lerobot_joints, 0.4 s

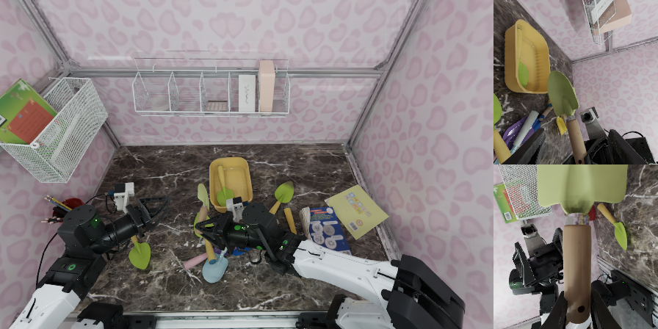R joints 52 77 40 22 -22 94, 208 61 227, 25 93 -25, -24 -19 -95, 23. L joints -7 42 27 2 39 -63, 263 163 256, 66 -73 -18, -11 -33 94, 62. Camera -45 -59 803, 64 -1 -77, -1 -100 0
{"right_j1.pos": 52.0, "right_j2.pos": 77.3, "right_j3.pos": 39.8, "right_j4.pos": 22.5, "right_j5.pos": -21.6, "right_j6.pos": 93.9, "right_grip.pos": 24, "left_j1.pos": -7.4, "left_j2.pos": 42.1, "left_j3.pos": 27.4, "left_j4.pos": 2.0, "left_j5.pos": 39.0, "left_j6.pos": -63.5, "left_grip.pos": 66}

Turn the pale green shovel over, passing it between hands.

{"right_j1.pos": 70.1, "right_j2.pos": 109.4, "right_j3.pos": 84.0, "right_j4.pos": -35.0, "right_j5.pos": 5.8, "right_j6.pos": 83.2, "right_grip.pos": 0, "left_j1.pos": 8.8, "left_j2.pos": 43.5, "left_j3.pos": 50.7, "left_j4.pos": -58.3, "left_j5.pos": 16.6, "left_j6.pos": -13.1, "left_grip.pos": 66}
